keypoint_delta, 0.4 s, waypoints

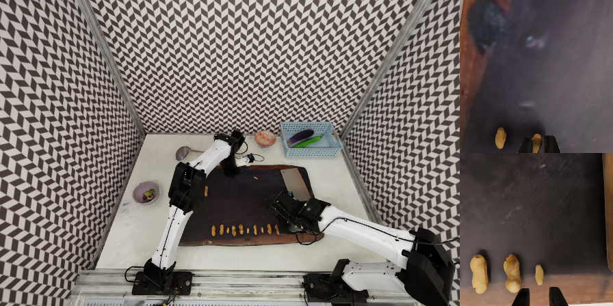R 223 784 282, 0 97 24, 100 -1 3, 18. L 13 810 530, 10 99 4, 39 0 -92, 9. Camera 865, 1 77 63, 100 -1 0

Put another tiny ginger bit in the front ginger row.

R500500500504500500495500500 L490470470495499511495500491
